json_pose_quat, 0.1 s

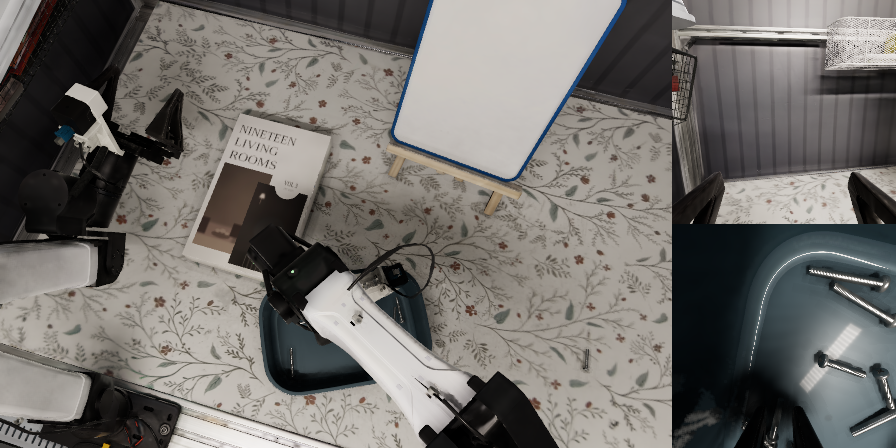R 240 17 21, 12 -15 -98, -81 -59 0, 18. L 421 339 229, 96 -13 26, -13 -99 -2, 90. Camera 136 -5 750, 31 8 -95, 27 -96 0
{"right": {"position": [0.240, 0.017, 0.021], "rotation": [0.043, 0.888, -0.449, 0.087], "gripper": 0.018}, "left": {"position": [0.421, 0.339, 0.229], "rotation": [0.043, 0.606, -0.048, 0.793], "gripper": 0.090}}

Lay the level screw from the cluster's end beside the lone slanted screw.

{"right": {"position": [0.241, 0.017, 0.016], "rotation": [0.040, 0.886, -0.453, 0.087]}, "left": {"position": [0.421, 0.339, 0.230]}}
